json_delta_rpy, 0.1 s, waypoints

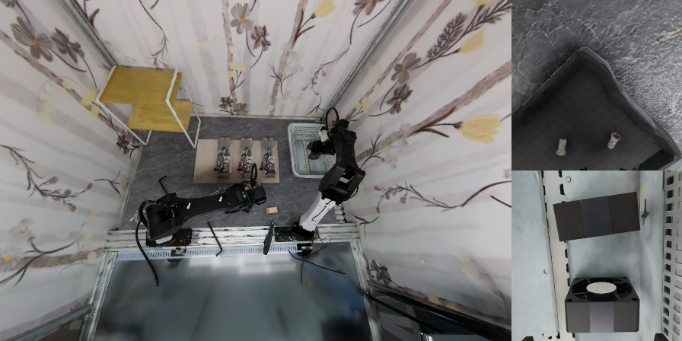R 436 -473 98, 25 -1 -97, -5 -100 0, 68. L 149 -43 46, 12 -3 -99, -49 -87 -3, 20. Camera -5 -37 856, 38 -9 -92, -2 -100 8

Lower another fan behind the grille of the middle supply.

{"right": {"position": {"x": 0.1, "y": 0.0, "z": -2.0}, "rotation": {"roll": 0.3, "pitch": 0.8, "yaw": -0.2}, "grip": 0.72}, "left": {"position": {"x": 9.1, "y": 23.3, "z": -3.1}, "rotation": {"roll": -1.1, "pitch": -0.1, "yaw": -9.8}}}
